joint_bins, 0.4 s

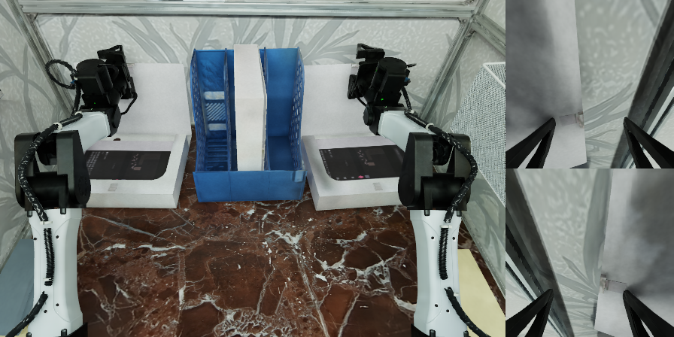R joints -2 145 121 26 -9 89, 722 -299 247, 99 12 3, 4 -1 -100, 94. L joints 6 144 119 28 4 -90, 718 354 242, 100 -1 3, -3 -1 100, 94. Camera -117 -1 707, 68 -1 -73, 0 -100 1

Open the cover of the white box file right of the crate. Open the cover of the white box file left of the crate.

128 139 147 121 129 127 254 127 140 148 122 127 128 255
